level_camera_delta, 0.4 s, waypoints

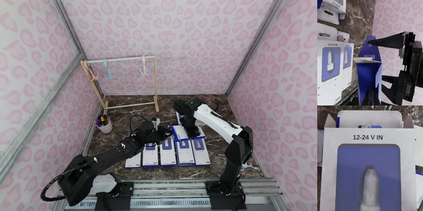R 181 706 388, 13 99 2, 29 -2 -96, 89. L 71 675 361, 86 34 37, 33 -94 10, 0. Camera 876, 0 77 64, 100 0 0

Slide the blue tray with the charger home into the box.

R482500487500492500498 L505510487493503503500
